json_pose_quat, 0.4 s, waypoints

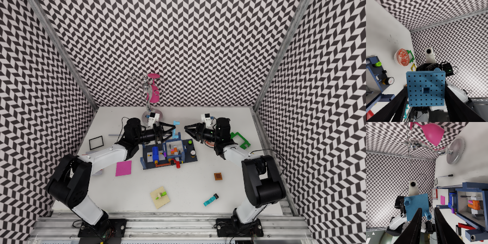R 392 -78 211, 39 91 -12, 6 -16 -98, 25. L 372 -4 228, 32 -94 -11, -16 -17 97, 64. Camera -107 -60 880, 63 0 -77, 0 -100 -1
{"right": {"position": [0.392, -0.078, 0.211], "rotation": [0.639, -0.742, 0.105, -0.172], "gripper": 0.025}, "left": {"position": [0.372, -0.004, 0.228], "rotation": [0.642, 0.744, 0.045, 0.178], "gripper": 0.064}}

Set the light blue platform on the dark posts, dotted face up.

{"right": {"position": [0.413, -0.119, 0.183], "rotation": [0.479, -0.830, 0.121, -0.258]}, "left": {"position": [0.395, -0.020, 0.199], "rotation": [0.505, 0.822, -0.044, 0.258], "gripper": 0.054}}
